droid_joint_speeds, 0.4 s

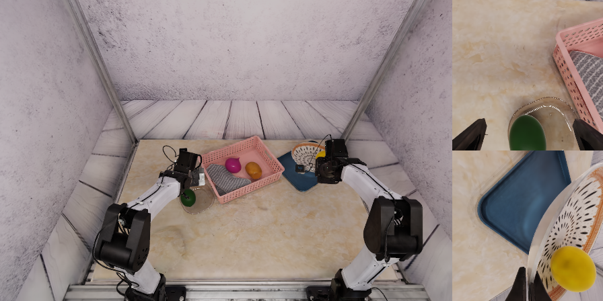R joints -1 99 74 -33 3 -87, 438 -324 138, 53 -6 -85, 84 -8 53, 4. L joints -16 93 63 -23 -15 -18, 417 234 132, 63 10 -77, 12 -99 -2, 92. Camera -130 72 907, 67 0 -74, 0 -100 0

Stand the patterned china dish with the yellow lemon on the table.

[0.15, -0.92, -0.71, -0.20, -0.10, -0.12, 1.00, -0.20, 0.75, 1.13, -1.32, 0.01, -0.59, 0.09]
